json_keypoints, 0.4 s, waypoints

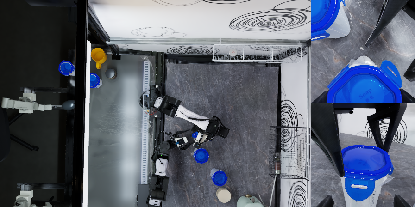R 206 100 123, 92 38 -10, 39 -92 3, 73. L 265 122 153, -16 -31 -94, -89 46 0, 85. Camera 23 256 2016, -1 2 -100, 100 2 -1
{"right": {"points": [95.8, 53.9, 135.4, 187.9, 142.8, 121.7, 224.0, 57.2, 124.8]}, "left": {"points": [283.4, 159.0, 265.3, 218.0, 146.7, 152.4, 311.3, 97.8, 152.9]}}

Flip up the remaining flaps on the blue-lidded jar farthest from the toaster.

{"right": {"points": [99.5, 58.2, 131.8, 191.1, 147.4, 117.5, 227.7, 62.2, 121.1]}, "left": {"points": [284.7, 158.4, 261.8, 220.8, 146.8, 149.2, 309.4, 100.5, 148.0]}}
